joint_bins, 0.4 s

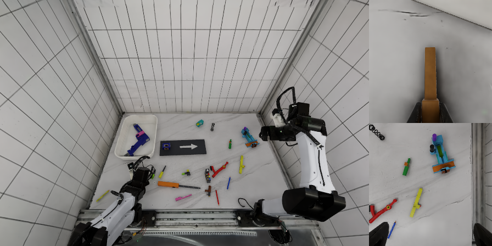R joints -16 81 94 -76 -8 -13, 311 -367 290, 47 1 -88, 0 -100 -1, 93. L joints -13 48 6 -15 -28 -35, 200 333 16, 58 33 -75, 49 -87 -1, 16. Camera -120 61 893, 65 0 -76, 0 -100 0

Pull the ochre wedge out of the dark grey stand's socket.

128 128 128 128 128 128 255 128 130 128 128 129 127 0
